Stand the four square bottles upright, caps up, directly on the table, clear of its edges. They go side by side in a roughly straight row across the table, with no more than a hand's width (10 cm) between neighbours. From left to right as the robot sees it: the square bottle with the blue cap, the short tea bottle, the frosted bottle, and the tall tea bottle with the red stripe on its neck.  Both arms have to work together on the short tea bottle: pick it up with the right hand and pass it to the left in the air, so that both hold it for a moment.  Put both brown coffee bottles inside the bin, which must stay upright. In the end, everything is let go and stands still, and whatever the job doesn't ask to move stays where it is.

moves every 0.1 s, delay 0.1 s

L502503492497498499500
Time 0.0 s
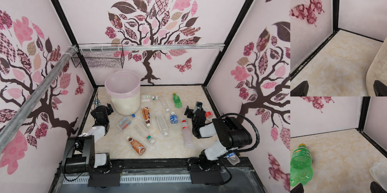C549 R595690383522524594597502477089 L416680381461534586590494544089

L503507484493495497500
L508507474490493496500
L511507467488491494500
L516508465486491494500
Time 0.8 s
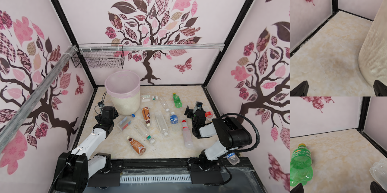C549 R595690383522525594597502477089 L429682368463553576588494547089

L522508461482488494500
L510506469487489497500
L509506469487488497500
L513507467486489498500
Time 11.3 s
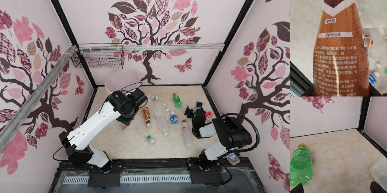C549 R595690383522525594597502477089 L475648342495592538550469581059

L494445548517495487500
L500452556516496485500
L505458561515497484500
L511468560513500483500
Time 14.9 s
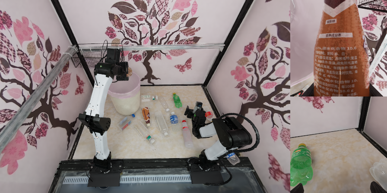C549 R595690383522525594597502477089 L472621407530562572500424565059

hold
L499502499
L499502498
L499502498
L499501498
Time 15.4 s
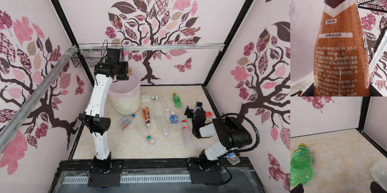C549 R595690383522525594597502477089 L472621408530562573500424565059

L499498498
L499496498
L499496498
L500496498
L500496498
L500496498
L500496498
L500496498
L503507500496501499500
L506517502491502498500
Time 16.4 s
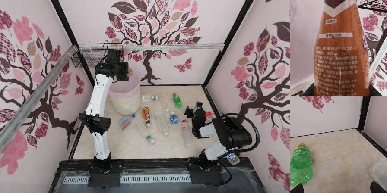C549 R595690383522525594597502477089 L472621407530563572500424566059

L508533508486503497500
L508556515480503497500
L506562514479502499500
L505563512479502499500
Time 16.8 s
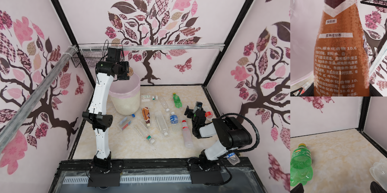C549 R595690383522525594597502477089 L473628411533568566500431572059

L505556510482502499500
L504547507485502499500
L503551508485502499500
L503556508484502500500
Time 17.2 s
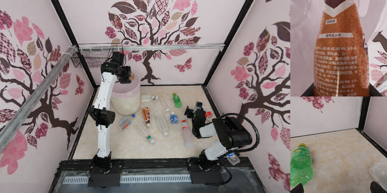C549 R595690383522525594597502477089 L474638413534574558500439579059

L503555507485502500500
L503562508484502500500
L503565507484502500500
L502558507487502500500
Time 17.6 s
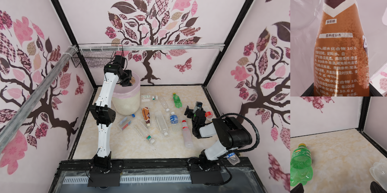C549 R595690383522525594597502477089 L475649414535580549501448585059

L502559507487502500500
L502560506488502500500
L502557505489502500500
L502562502488502499500
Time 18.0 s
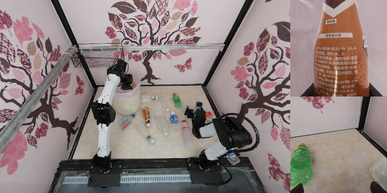C549 R595690383522525594597502477089 L475661415535584541501456590059

L502559501489503499500
L502551500490503499500
L502547500491502499500
L502545499492502499500
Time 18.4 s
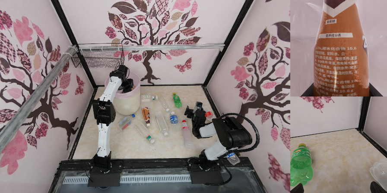C549 R595690383522525594597502477089 L475673416536586535501462592059

L501544496491502500500
L501542495491502500500
L501537496492502500500
L501537494492502500500
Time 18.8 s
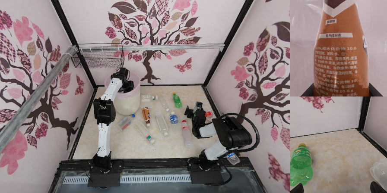C549 R595690383522525594597502477089 L475679416537587533502464593059

L500537494491502500500
L500536493491502500500
L500535493491502500500
L499535491491501500500
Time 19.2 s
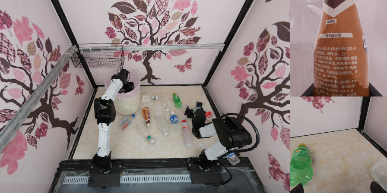C549 R595690383522525594597502477089 L475682417537587532502465594059

L500536491491501500500
L500533491491501500500
L500527492492501500500
L500525493492501500500
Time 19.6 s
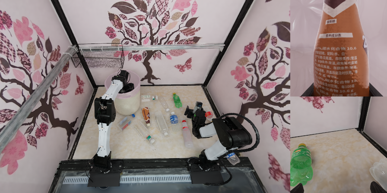C549 R595690383522525594597502477089 L475685416537587531502466594059

L500525492492501500500
L500525492492501500500
L499525492492501500500
L499523492492501501500
